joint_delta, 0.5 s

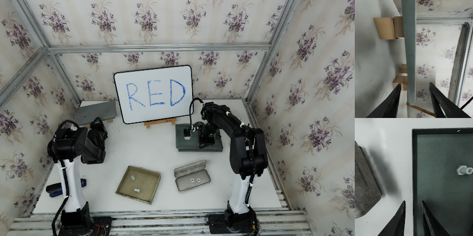R joints 9 110 84 -63 -15 -80, 344 -197 82, -2 27 -96, 100 0 -2, 27. L joints 2 132 48 80 -12 -91, 516 362 64, 97 25 -7, 6 2 100, 50. Camera -146 -66 863, 65 -2 -76, -2 -100 0

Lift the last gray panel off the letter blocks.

R616472591387533631501 L502514535470501504499
